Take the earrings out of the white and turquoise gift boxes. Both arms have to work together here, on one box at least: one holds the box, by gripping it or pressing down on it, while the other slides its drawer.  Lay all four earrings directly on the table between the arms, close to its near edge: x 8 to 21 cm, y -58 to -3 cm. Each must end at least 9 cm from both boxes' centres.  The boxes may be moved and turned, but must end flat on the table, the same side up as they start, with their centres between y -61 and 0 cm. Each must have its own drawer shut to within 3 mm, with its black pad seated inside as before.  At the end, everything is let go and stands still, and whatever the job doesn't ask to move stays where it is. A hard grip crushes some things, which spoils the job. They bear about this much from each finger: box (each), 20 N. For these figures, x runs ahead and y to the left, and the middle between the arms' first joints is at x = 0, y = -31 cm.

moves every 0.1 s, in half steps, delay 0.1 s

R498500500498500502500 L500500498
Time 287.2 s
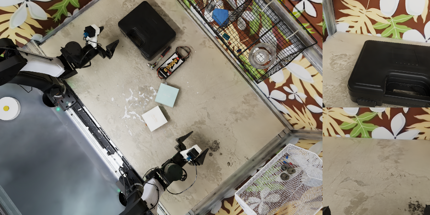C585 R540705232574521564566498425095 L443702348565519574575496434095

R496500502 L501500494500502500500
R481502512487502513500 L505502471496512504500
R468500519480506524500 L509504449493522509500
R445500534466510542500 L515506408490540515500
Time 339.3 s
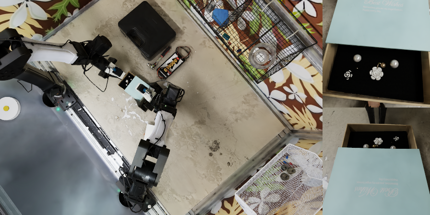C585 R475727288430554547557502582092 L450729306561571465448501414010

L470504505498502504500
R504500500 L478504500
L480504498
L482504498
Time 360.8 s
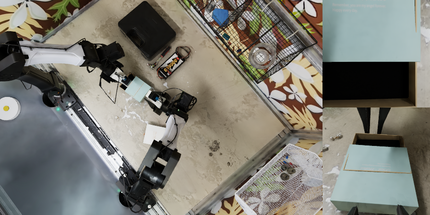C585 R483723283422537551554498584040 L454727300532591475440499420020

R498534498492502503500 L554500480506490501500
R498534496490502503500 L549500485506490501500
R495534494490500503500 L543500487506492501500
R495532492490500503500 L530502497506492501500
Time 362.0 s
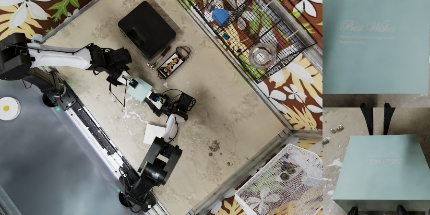C585 R483728281422539548554505584040 L459727299531592477444498417020

R517476506508500497500 L492490505
R517476508510500497500 L492492505
R517476508510502497500 L492492503
R517476508510502497500 L494490503
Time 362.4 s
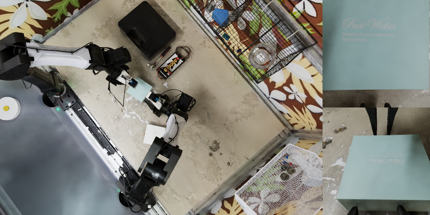C585 R483728281422539548554505584040 L458727299532592477443499418020

R515478507508502499500 L494492503
R511478507508500499500 L496496504
R505480508506500499500 L496500504
R500484504 L498502504
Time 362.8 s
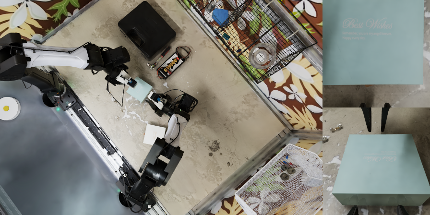C585 R485727282423539549555503584040 L458725299532592478443500418020

R498486500
R498488500
R498492500
R498498498
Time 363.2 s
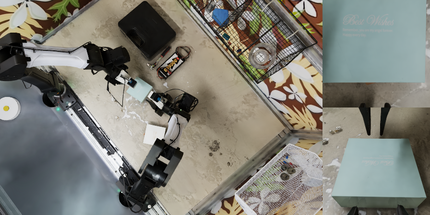C585 R485725282422539550555501584040 L457725299531592479443500418020

hold
hold
hold
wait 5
R502494496500500500540 L500496500500500498540
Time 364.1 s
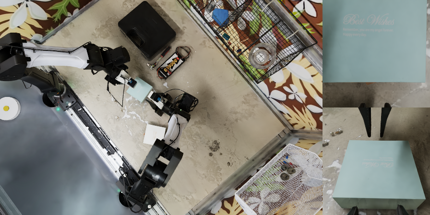C585 R485725282422538550554501584040 L457726300531593479443500418020

R504486496500500500540 L498490502498500498540
R515454490500500500536 L489462507498500498540
R525424485500500500515 L481434512498500498535
R525424489502500500508 L479410514498500496525
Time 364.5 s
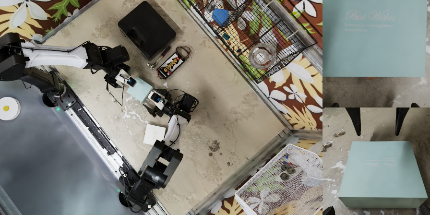C585 R486723280422539549555503584090 L456724301531593479444500417077

R519438494 L481402514495502494508
R505470493 L482430504494504499500
R499490494 L481460496492504503500
R498494498 L487484487492504505500
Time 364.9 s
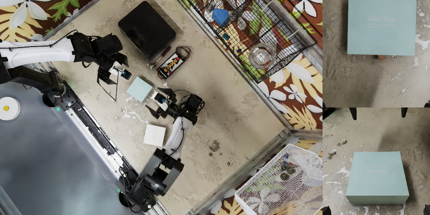C585 R489714279423538551556502583094 L454711304535592481445503416093

R500494502 L493490489494504503500
R502494504 L501490492
R503494506 L505488493496502496500
R503494506 L508486495496502496500
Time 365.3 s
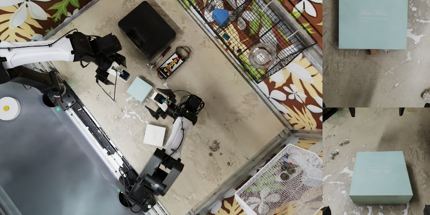C585 R489714279422538550555503583094 L452711304532593479444500417093

R502496504 L508488495495502494500
L508488495
L504492498
L504494500
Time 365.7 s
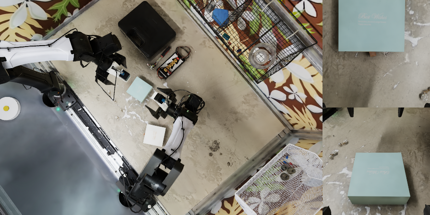C585 R489713279422538550555502583094 L453710303533592477444500417093

L502496502
hold
hold
hold
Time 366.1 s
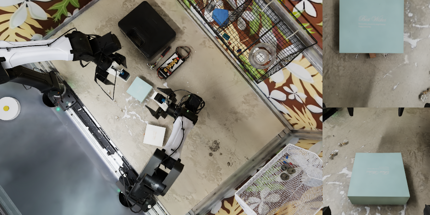C585 R489713279422538550555502583094 L453709303534591477444500417093

hold
hold
hold
hold
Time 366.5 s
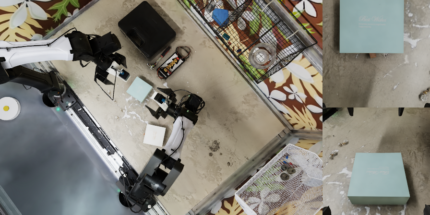C585 R489713279422538550555502583094 L453709303534591477444500417093

hold
hold
hold
hold
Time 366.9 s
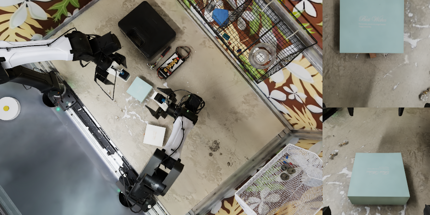C585 R489713279422538550555502583094 L453709303534591477444500417093

hold
hold
hold
hold
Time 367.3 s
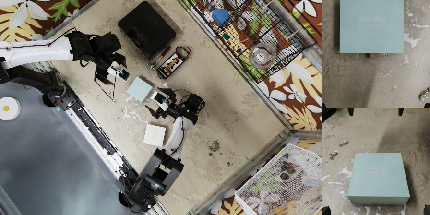C585 R489713279422538550555502583094 L453709303534591477444500417093

done
